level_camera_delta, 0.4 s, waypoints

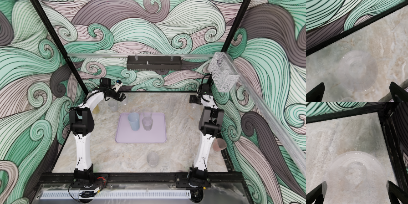R 371 800 695, 10 83 55, 98 0 -18, 96. L -271 749 716, 33 75 58, 87 0 -49, 96. Camera 879, 0 76 65, 100 0 0

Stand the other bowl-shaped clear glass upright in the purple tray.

R501500514501500500501 L500500500500500500501
